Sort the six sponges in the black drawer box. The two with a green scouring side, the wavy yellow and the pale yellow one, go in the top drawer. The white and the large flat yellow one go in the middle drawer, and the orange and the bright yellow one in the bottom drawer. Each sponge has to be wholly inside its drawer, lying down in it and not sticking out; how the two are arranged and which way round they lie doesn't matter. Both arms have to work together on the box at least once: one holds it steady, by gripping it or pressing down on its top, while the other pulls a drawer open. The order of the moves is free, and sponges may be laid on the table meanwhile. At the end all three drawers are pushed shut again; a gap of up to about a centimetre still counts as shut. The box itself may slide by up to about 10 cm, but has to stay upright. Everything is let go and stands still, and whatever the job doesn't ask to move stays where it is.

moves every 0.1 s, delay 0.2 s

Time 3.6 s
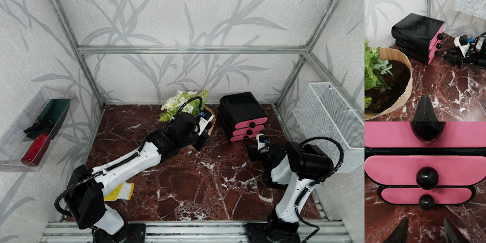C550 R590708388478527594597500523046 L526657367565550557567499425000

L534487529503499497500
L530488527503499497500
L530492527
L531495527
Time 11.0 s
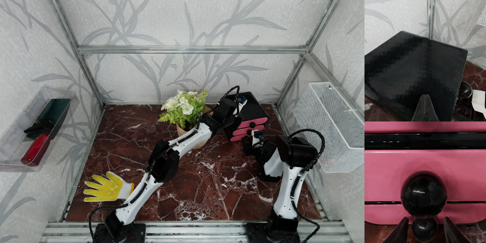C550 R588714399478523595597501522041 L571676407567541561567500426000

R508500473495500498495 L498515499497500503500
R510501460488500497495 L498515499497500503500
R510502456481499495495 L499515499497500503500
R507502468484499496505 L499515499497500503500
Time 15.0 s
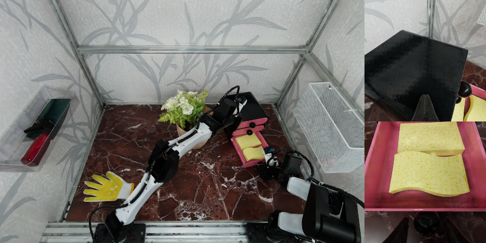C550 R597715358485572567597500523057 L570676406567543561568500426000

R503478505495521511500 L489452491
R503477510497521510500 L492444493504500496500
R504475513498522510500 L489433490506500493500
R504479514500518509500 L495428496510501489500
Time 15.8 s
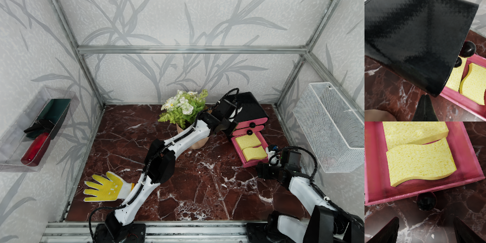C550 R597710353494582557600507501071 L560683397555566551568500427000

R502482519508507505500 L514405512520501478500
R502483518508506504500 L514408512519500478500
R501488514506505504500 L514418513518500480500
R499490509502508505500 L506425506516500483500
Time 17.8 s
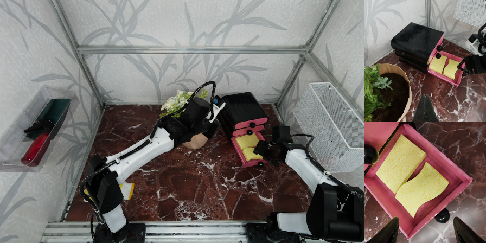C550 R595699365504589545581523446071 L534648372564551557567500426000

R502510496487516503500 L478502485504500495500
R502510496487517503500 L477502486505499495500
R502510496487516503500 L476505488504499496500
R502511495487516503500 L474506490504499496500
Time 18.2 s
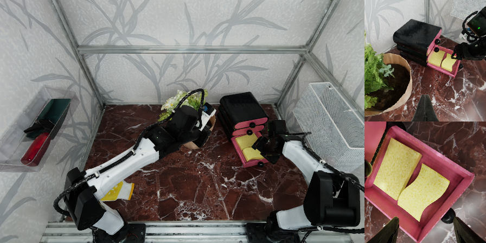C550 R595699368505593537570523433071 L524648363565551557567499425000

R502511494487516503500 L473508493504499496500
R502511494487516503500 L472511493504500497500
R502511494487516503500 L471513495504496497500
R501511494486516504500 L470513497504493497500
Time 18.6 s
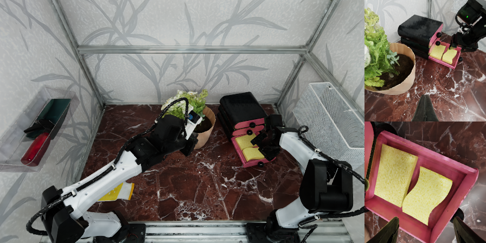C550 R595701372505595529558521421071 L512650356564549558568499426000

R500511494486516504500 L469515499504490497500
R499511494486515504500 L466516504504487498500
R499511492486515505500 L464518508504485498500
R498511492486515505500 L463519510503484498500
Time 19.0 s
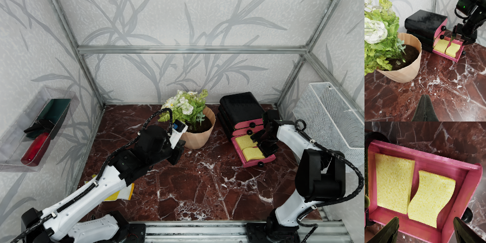C550 R595702375504597522544518412071 L500654350562548562571499430000

R498511491485516505500 L463521512503484498500
R499512491485516505500 L463520513503484498500
R499512491485516506500 L463521513503484498500
R500510487486511504500 L463520514503484498500
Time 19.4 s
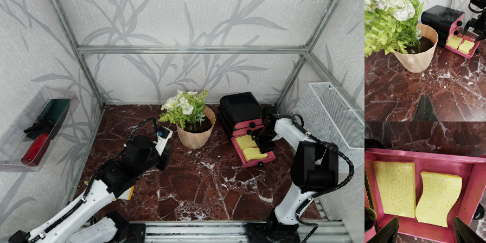C550 R594703379501599516529515406071 L486659349553548570580499440000

R500509484488507502500 L463520514503485498500
R502507482490503501500 L465519514504486498500
R502507482491502500500 L476514513504490498500
R503507484492501500500 L482511512504493499500
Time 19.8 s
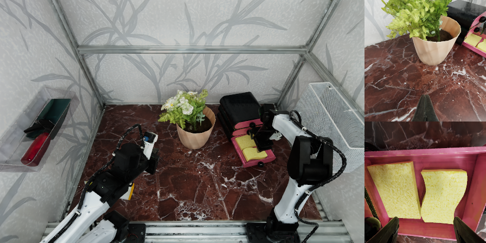C550 R593704380498599511519511402071 L473666350541548578589499454000

R503507485492500500500 L485507512504494499500
R503507487493500500500 L485508512504494499500
R503506490495500500500 L488509511504495499500
R502503494497500500500 L491508511504497499500
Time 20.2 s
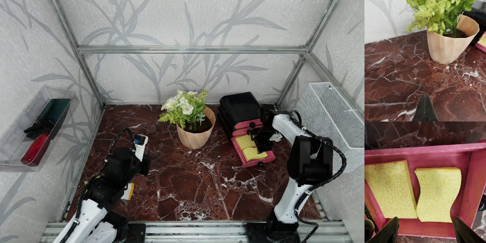C550 R593704378498600507518508402071 L464669351533546582593499463000

R501502496 L494506511504498499500
R500502498 L495504511504498499500
L495503510504498500500
L494503510504498500500
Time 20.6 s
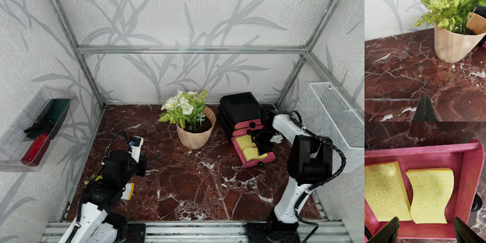C550 R593705376498600504517504402071 L460671351529546584595498468000

L494504510504498500500
L497504510504499500500
L500503510503500500500
L502501510504500500500
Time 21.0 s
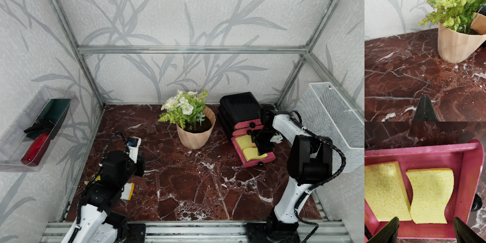C550 R593705376498600504517504402071 L458672351527546585595498470000

L502500511504500500500
L501501511504500500500
L501501511504500500500
L501500509504500500500
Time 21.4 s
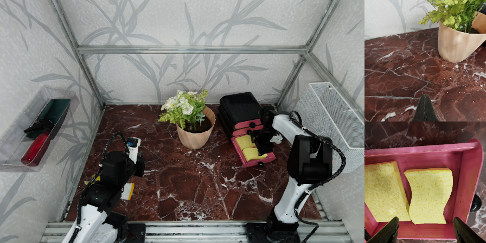C550 R593706376498600503517504402071 L458673351527546584595498470000

L502496508504500499500
L502493506504500499500
L501493504503500499500
L500496502
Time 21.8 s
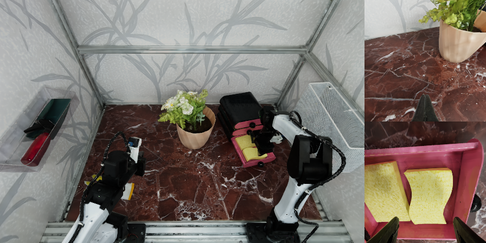C550 R593706376498600503517504402071 L458674353527545585595499470000

hold
hold
hold
hold
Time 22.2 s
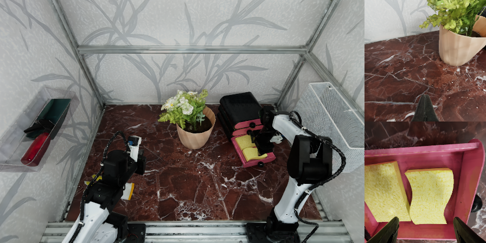C550 R593706376498600504517504402071 L458673354528543586595499470000

R498505499
R497511499
R495515499500499499500
R494516500
R496515502
R497513504
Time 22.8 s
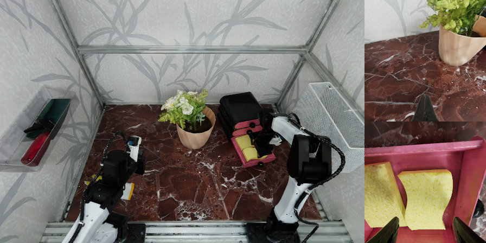C550 R593709375498600502517503402071 L458673354528543586595499470000

R499511505
R499506505
R499505503
R499505503
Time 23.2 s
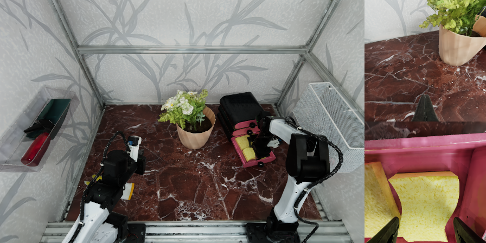C550 R592714375498600502518503402071 L458673354528543586595499470000

R499508502
R499509502
R499506502
R499502502 L500498500
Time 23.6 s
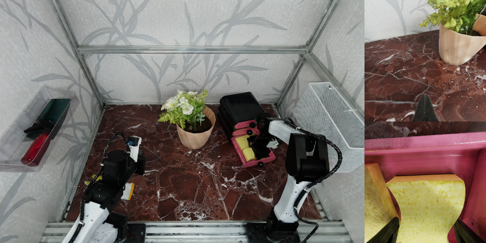C550 R592716375498600503518503402071 L458673354528544586595499470000

hold
hold
hold
hold
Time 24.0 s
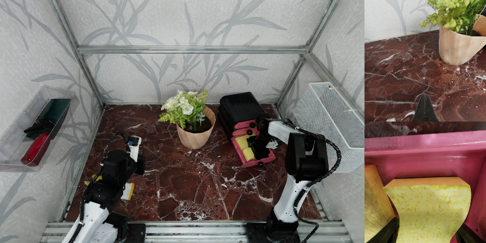C550 R592717375498600503518504402071 L458673354528544586595499470000

R499499500500500500471
R499499500500500500471
R500499500500501500484
R500499500500501500495
R500499500500500500495
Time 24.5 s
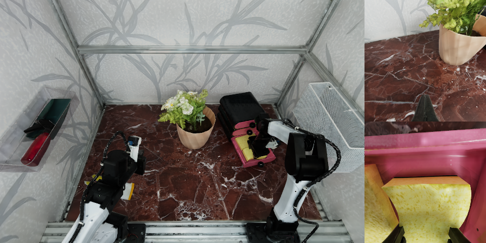C550 R592717375498600503518504402047 L458673354528544586595499470000

R500499500500500500495
R500487498500500500505
R501475497
R501459495
R502443495
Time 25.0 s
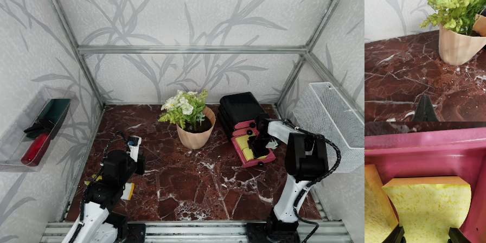C550 R592717375498600503518503402047 L458673354528544586595499470000

R496441486503496500500
R490449474503493500500
R488465470501492500500
R484481463499490500500
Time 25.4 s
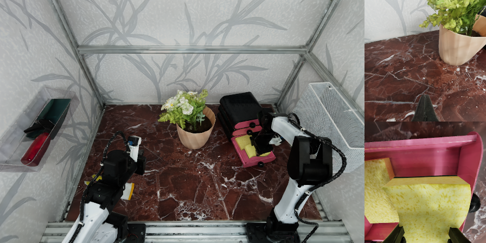C550 R592705373498600503518504402047 L458673354528543586595499470000

R483491461498488500500
R480495457499486500500
R486492470501489500500
R486491472502489500500
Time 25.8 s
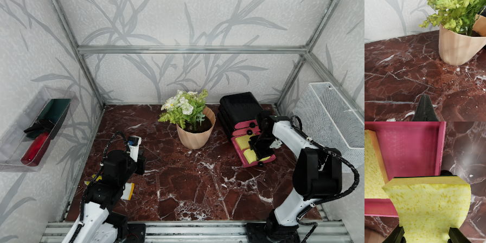C550 R587700364498600502526503403047 L458673354528543586595499470000

R485492471503488500500
R481495463502486500500
R486493474503489501500
R487498476503490501500
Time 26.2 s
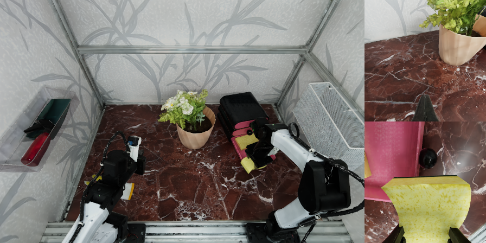C550 R580700351498600501539501408047 L458673354528543586595499470000

R485506473502488501500
R481512465501485501500
R486506478502489501500
R488510485504490502500
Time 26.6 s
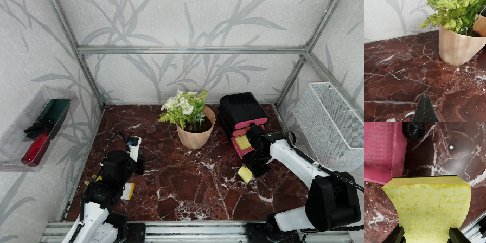C550 R575702341498600500550501413047 L458673354528543586595499470000

R487518487504489502500
R486525482503487502500
R488517489504490502500
R491514498506493503500
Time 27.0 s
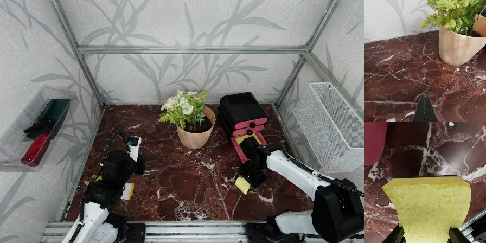C550 R571708332499600498560499420047 L458673354528543586595499470000

R492513503506495504500
R493514502505496503500
R493512502504496503500
R493510503504496503500
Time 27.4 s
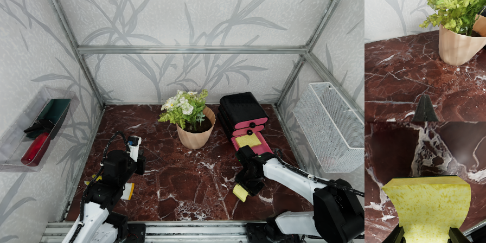C550 R569714328499600498565499424047 L458673354528543586595499470000

R494508503503497502500
R496507503502498502500
R496507503502498502500
R498508503
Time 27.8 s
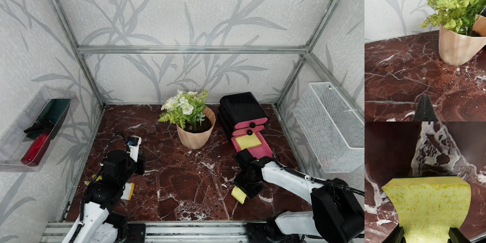C550 R568718327498600501567502426047 L458673354528543586595499470000

R498509503
R498508503
R497504504
R497501503
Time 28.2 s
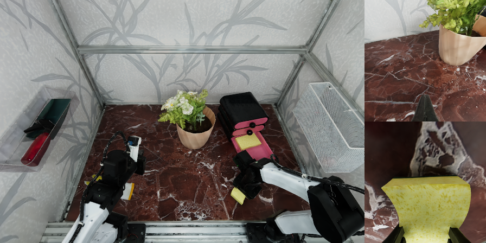C550 R568720327498600501567502426047 L458673354528543586595499470000

R498500503
R498500503
R498500502
R498500502
